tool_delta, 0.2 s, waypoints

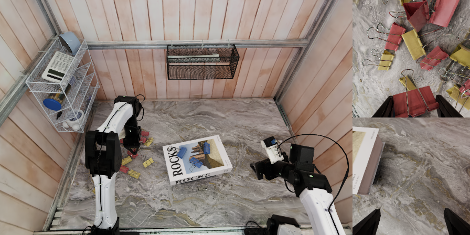R 346 736 375, -25 72 65, 93 1 36, 88. L -196 797 477, 2 97 -26, -5 26 96, 54. Camera 886, 0 77 64, 100 1 0

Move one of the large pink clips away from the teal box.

R500501500501500500500 L499494484498500500482
